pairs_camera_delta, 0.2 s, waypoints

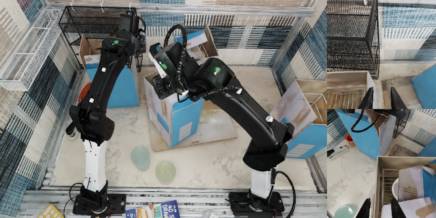R -12 -87 657, -41 -12 90, 82 -47 31, 28. L -116 -277 837, 2 -38 92, 100 -1 -3, 25. Camera 861, -2 -56 -83

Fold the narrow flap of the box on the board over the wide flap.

R: position x=-9 y=+16 z=+28 rotation rx=-3.5 ry=+1.8 rz=-2.2 grip=+1 | L: position x=-18 y=+5 z=-5 rotation rx=-1.0 ry=-2.3 rz=-2.1 grip=+1
